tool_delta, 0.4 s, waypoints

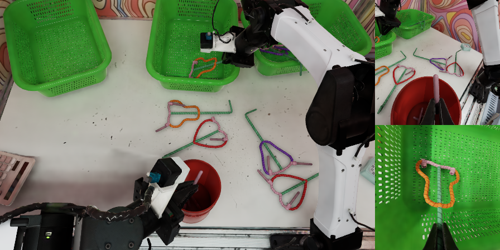R 130 591 515, -34 90 26, 0 -27 96, 7. L 20 486 117, 76 35 55, 63 -18 -75, 4. Camera 690, 3 89 45, 100 -3 0

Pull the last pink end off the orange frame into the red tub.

R500499500500500500499 L500500500500500500499
